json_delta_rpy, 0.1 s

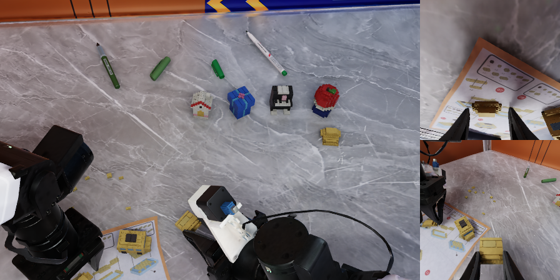R 239 19 86, 58 70 -42, 77 -64 0, 26. L 194 188 24, -17 -16 -97, 77 -64 -3, 45. Camera -13 17 703, 54 -2 -84, -1 -100 2

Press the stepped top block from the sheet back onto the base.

{"right": {"grip": 0.00}, "left": {"position": {"x": -1.4, "y": 0.1, "z": -0.7}, "grip": 0.50}}
